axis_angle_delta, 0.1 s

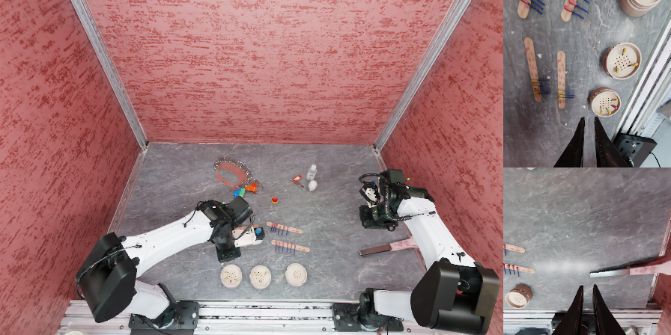R 255 -336 136, 21 0 -98, 0 -100 0, 13. L 163 108 99, -1 -16 -99, -96 -26 5, 13. Camera -124 56 882, 63 -1 -77, 1 -100 1

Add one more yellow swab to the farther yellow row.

right position: 0.0 0.0 0.0; gripper: 1.4
left position: -2.2 -0.9 0.6; rotation: -0.29 0.00 -0.96 16.7; gripper: 1.4
